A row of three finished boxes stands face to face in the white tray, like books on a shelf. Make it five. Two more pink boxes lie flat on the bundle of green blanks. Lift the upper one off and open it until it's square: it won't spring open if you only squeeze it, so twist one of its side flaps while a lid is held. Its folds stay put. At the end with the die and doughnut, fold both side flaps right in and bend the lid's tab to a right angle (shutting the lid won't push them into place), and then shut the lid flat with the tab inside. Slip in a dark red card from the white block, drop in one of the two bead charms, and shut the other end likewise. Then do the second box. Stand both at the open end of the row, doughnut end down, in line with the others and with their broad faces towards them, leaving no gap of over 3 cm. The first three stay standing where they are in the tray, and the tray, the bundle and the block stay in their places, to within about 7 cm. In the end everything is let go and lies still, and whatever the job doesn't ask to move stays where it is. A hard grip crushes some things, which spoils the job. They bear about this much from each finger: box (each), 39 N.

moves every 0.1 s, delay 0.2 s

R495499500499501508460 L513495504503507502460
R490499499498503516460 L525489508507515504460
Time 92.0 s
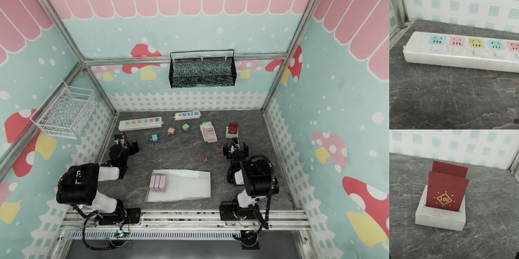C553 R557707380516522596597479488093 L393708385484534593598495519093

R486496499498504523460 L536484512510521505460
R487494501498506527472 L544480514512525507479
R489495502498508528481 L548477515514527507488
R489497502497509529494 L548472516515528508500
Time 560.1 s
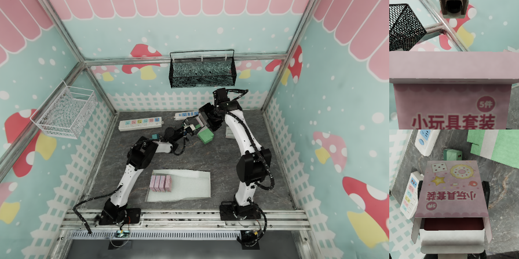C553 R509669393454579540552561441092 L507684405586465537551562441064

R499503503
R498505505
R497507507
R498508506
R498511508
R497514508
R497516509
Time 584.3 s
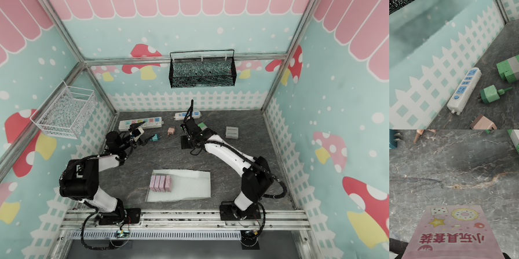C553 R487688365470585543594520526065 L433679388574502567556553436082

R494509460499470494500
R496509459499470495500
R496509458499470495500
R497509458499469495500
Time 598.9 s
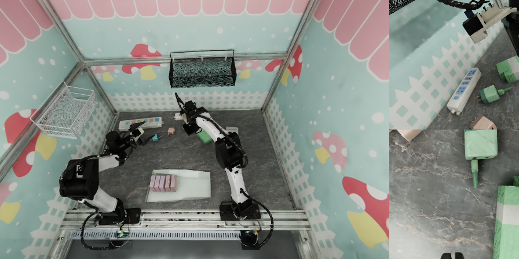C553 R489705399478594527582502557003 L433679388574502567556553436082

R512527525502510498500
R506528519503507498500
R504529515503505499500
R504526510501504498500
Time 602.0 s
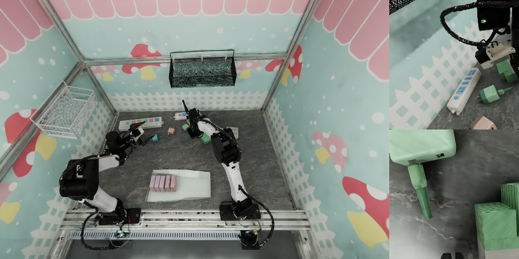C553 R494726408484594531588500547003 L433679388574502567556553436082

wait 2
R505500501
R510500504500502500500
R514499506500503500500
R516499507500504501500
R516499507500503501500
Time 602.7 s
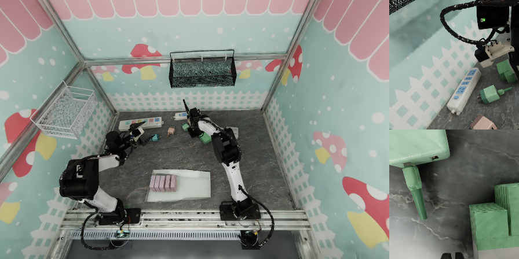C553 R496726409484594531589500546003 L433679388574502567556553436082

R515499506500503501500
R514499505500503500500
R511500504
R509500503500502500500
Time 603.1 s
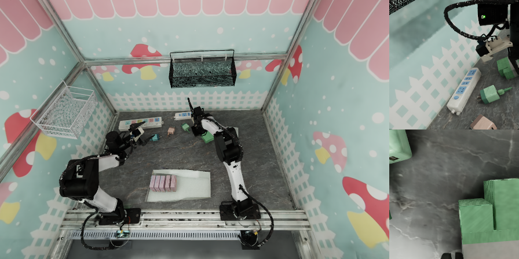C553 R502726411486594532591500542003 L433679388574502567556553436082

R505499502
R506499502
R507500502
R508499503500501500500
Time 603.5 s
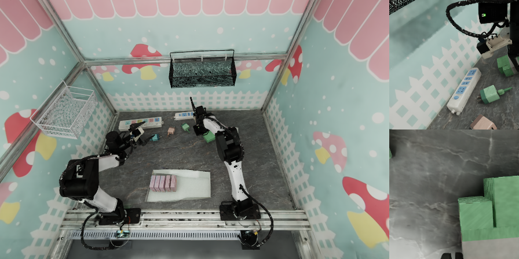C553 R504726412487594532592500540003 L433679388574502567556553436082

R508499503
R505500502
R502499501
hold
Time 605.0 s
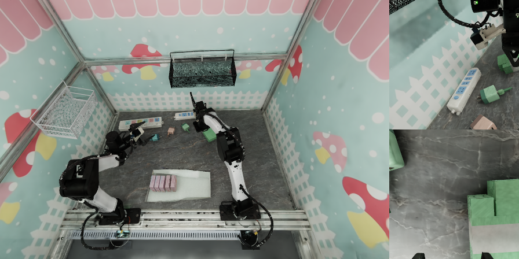C553 R504715413487594532592500539046 L433679388574502567556553436082

R506432475
R505454478
R504475481497499499500
R502492485497499499500
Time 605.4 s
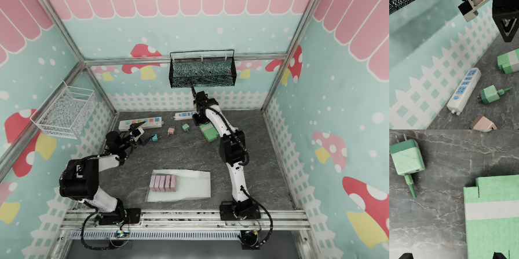C553 R505694411485593534592500539059 L433679388574502567556553436082

R499497490
R498495494
R497494495
R499494496
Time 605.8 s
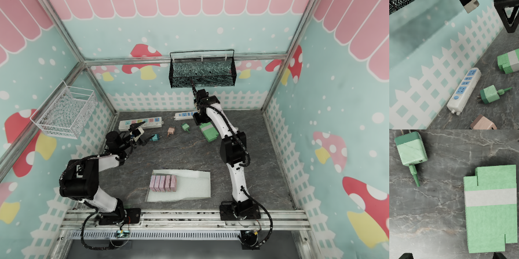C553 R506692408486594532592500539059 L433679388574502567556553436082

R499495496
R498496497
R498499498
R498502500
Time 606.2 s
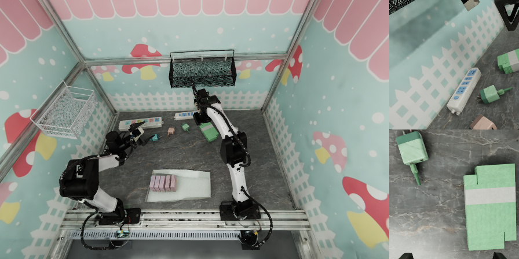C553 R506690407486594532592500539059 L433679388574502567556553436082

R499504500
R500504501
R500503501
R500501502
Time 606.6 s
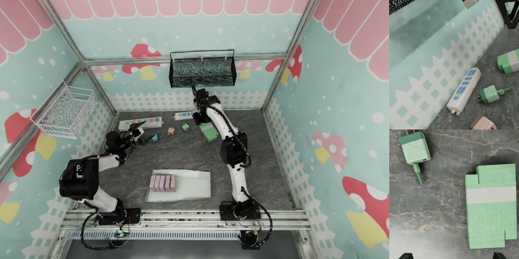C553 R506690406486594532592500540059 L433679388574502567556553436082

R500501502
R500501502
R500501502
R500501502
R500501502
R500501502
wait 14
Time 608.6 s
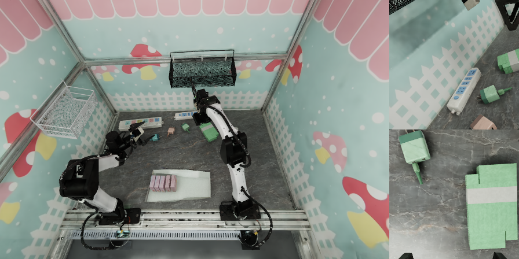C553 R506690406486594532592500540059 L433679388574502567556553436082

done
